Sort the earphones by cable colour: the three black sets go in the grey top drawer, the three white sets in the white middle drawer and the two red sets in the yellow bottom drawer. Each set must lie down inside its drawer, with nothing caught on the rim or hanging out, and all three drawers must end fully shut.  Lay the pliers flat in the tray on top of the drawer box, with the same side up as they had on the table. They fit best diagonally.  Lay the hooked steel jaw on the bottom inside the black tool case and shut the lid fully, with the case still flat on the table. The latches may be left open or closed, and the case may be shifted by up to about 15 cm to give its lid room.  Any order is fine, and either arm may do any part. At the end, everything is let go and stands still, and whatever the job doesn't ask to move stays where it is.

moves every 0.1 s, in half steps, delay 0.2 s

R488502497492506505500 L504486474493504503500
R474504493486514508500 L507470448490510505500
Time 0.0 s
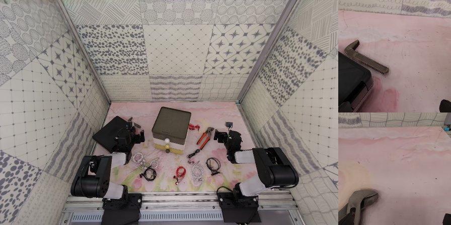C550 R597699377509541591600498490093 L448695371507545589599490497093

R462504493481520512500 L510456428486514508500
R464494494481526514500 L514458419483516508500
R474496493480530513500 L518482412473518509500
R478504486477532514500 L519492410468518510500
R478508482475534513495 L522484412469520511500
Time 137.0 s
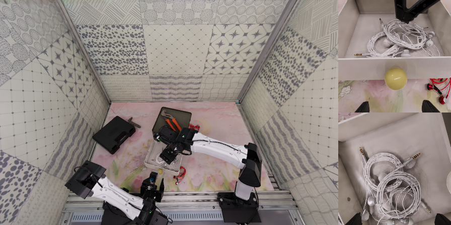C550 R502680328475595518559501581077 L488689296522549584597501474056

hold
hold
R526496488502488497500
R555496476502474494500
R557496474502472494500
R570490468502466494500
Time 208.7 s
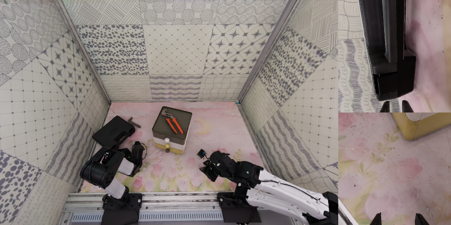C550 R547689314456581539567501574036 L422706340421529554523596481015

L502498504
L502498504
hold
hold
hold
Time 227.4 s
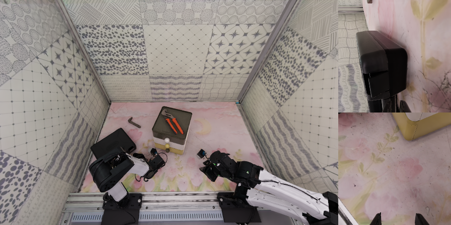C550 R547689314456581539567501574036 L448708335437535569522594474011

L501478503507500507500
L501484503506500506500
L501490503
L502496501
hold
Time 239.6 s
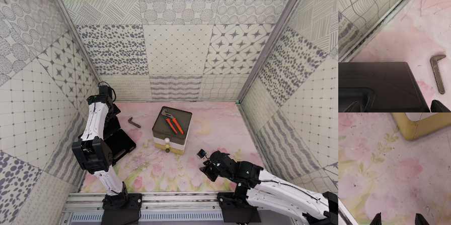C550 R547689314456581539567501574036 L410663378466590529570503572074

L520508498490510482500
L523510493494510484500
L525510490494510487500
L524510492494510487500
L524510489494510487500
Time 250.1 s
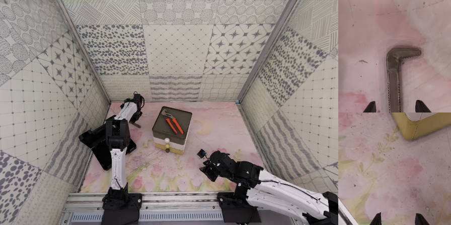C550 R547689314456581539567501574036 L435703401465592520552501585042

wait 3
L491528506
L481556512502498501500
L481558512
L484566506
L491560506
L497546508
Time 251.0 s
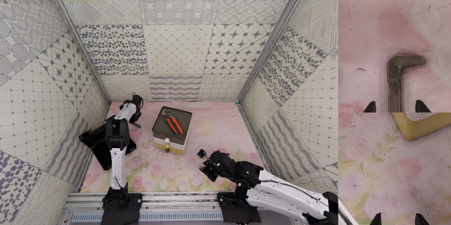C550 R547689314456581539567501574036 L432709402465592519550501587042

L498540506
L498530503
L497522501
L499518497
L500518496
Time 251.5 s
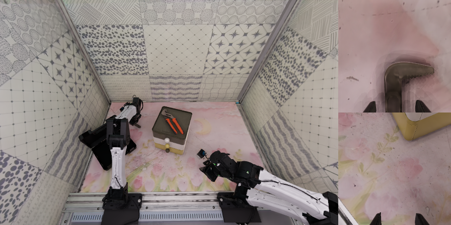C550 R547689314456581539567501574036 L431714404465591521549500587042

L502518494
L502518494
L500516496496504500463
L501508498498502499463
L502504501500500500483
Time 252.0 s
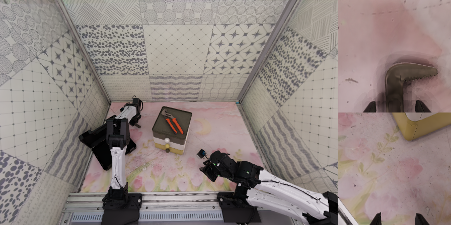C550 R547689314456581539567501574036 L431715403465591520550501586023

L502504501500500500489
L500504500500500500489
L500504500500500500489
L500490500
L500476500
L501440498
L501406498
L501408503
L502424504
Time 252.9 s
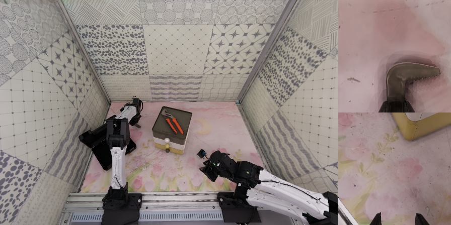C550 R547689314456581539567501574036 L431713403465592518551503586017

L500450496
L500456496
L502454501
L502454504507500500490
L503456507508500498490
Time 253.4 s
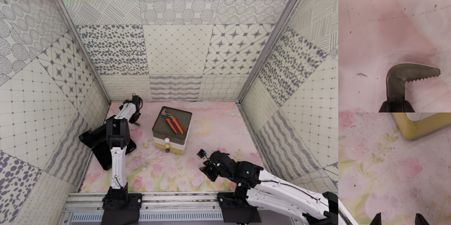C550 R547689314456581539567501574036 L431709402465592516551504586017

L502458508508500498490
L502460508508500498490
L502470508507500500490
L501488503
hold
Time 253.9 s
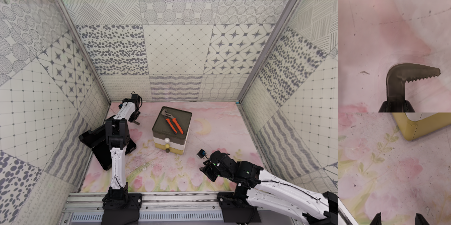C550 R547689314456581539567501574036 L431703403465592520551501586017

L501510498
L501512498
L501510498
L501510498
L501510498
L499510497
L498510499
L498510499
L501510498
L507512485496512507490
L513514473491526514490
L516502463491538518490
L521472471499544521490
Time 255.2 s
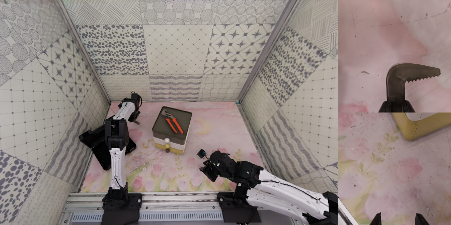C550 R547689314456581539567501574036 L431707400465592517554505584017

L519446481507548519490
L513440482510548521490
L508446477509550520490
L508454469506550520490
L507458467505552518490
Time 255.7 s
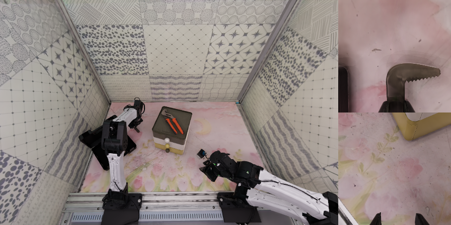C550 R547689314456581539567501574036 L436706389463590522575515565017

L506458468506552516490
L501458468509552515490
L501460468510554511490
L500464469509554508490
L499468471510556506490
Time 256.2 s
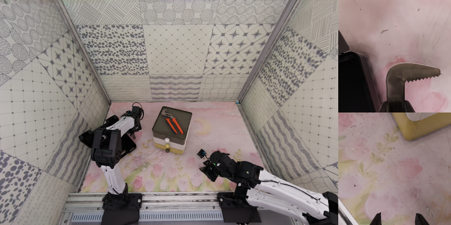C550 R547689314456581539567501574036 L436702376464588531589523539017

L492472471510556504490
L488476471510556504490
L483478475511556502490
L482482477512558503490
L476482478513560501490
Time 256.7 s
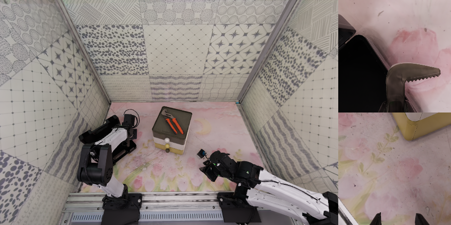C550 R547689314456581539567501574036 L433701364474588540596525509017

L472482480514562500490
L463480484518562497490
L457478485523564498490
L462498504520552498490
L474512526519540500490
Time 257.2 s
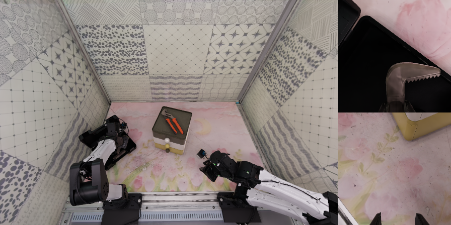C550 R547689314456581539567501574036 L421701353487587547596523483017

L492514540517530499490
L503522537515522498490
L503522533515514498490
L501520532514510497490
L500510531514508497490
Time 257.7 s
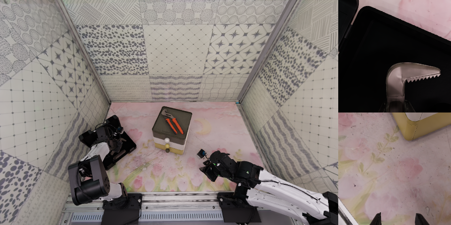C550 R547689314456581539567501574036 L417707354494586550593524470017

L498506529514506497490
L499504528514506497490
L500508526512506496490
L502510523511506498490
L501508522511506498490
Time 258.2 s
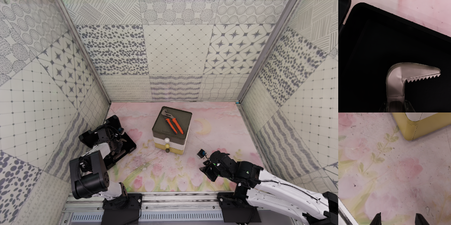C550 R547689314456581539567501574036 L417711355495586551592524470017

L501508522511506498490
L499506523511506498490
L501502522511504498490
L503502518509504496490
L505502515508504495490
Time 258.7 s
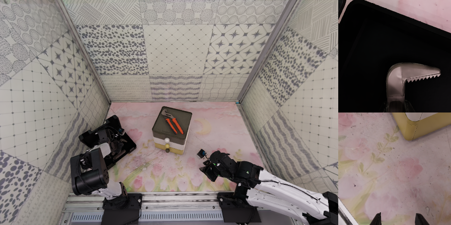C550 R547689314456581539567501574037 L416712356494585553592525470017

L506502513506504494490
L506502513506504494490
L506502513506504494490
L507502511506504494490
L506502509505504496490
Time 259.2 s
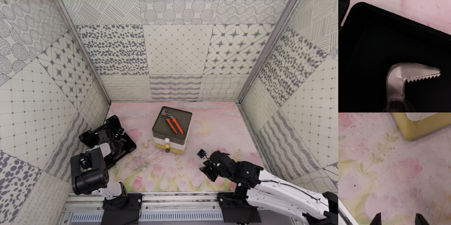C550 R547689314456581539567501574037 L416712357494584554592526470017

L508502505503504495490
L506502502
L506502499
L504502498
L504504498
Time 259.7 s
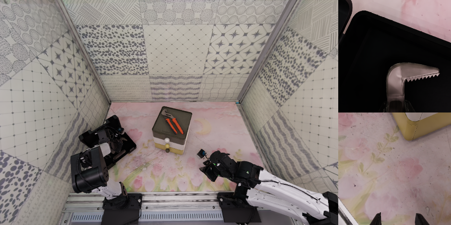C550 R547689314456581539567501574037 L416712358496583556592525469017

L503504495
L502504497
L502504497
L502504497
L503504495
L502504497
L502502497498500499514
L502502497498500499513
L502502497497500501511
L494496498
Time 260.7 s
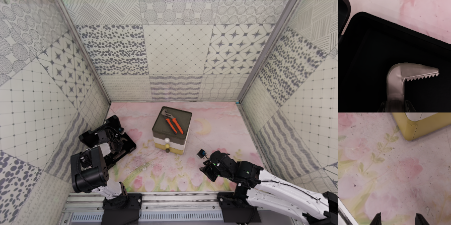C550 R547689314456581539567501574037 L417713358499583556592523468029

L493494500
L491494499
L494480498
L494466498
L503442492
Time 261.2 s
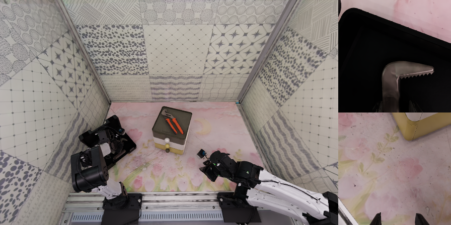C550 R547689314456581539567501574037 L417714357499584554592522468029

L512424489
L518416483
L520418480
L513446482
L506472490
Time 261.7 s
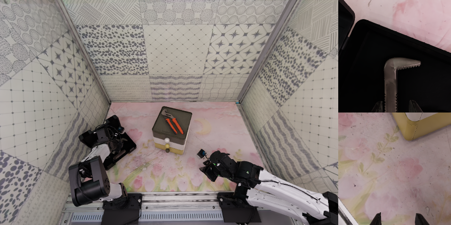C550 R547689314456581539567501574037 L420702354497583556591525468029

L500490496
L497492501
L496488507
L495486508
L495486508
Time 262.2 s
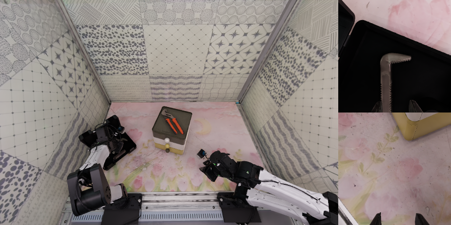C550 R547689314456581539567501574037 L421700352498584554592523468029

L496488507
L498492503
L499496502
L499496502
hold
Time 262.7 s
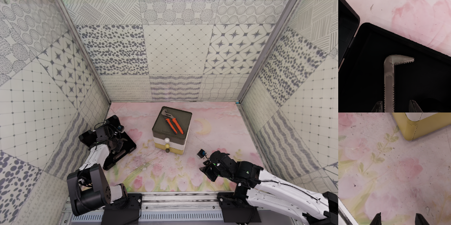C550 R547689314456581539567501574037 L421699353497584555592524469029

hold
L500458481497504512500
L500418460489506524500
L496386450485510535500
L490384441477510540500
L480410445466510542500
L471430449458508544500
L456438477457508546520
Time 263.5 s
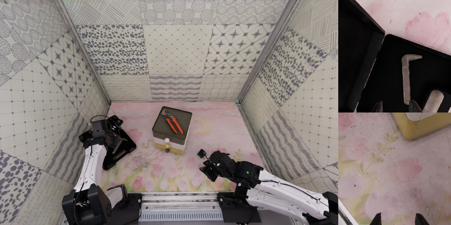C550 R547689314456581539567501574037 L420673350482581556584542466029

L443442500456508548520
L430452532457508546515
L424456549459510545506
L445480531469508535500
L468502506477506521500
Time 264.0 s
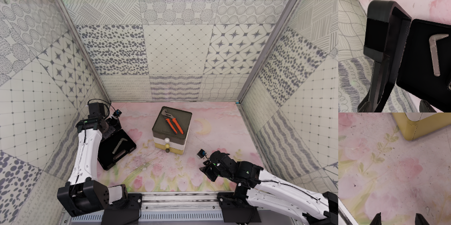C550 R547689314456581539567501574037 L411655356462582543568556453053

L486518484481504512500
L491516487487504506500
L493514493488502504500
L495514497491502504500
L497514498492502502500
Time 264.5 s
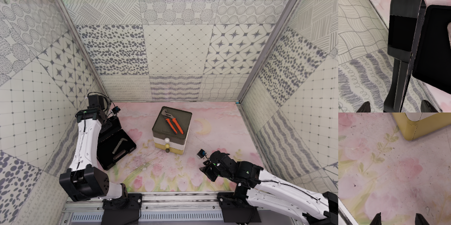C550 R547689314456581539567501574037 L408654357456581539562558448054

L497510501
L497508501
L500506500
hold
hold
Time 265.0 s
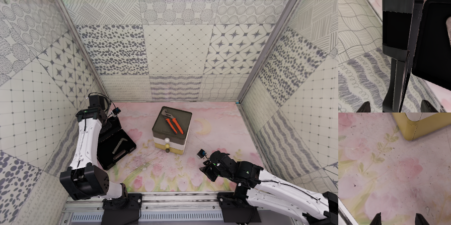C550 R547689314456581539567501574037 L407655357456582536561557445054

hold
L489526510
L477552521
L467576529
L472562530
L485530528507502500500
L494502525512502500500
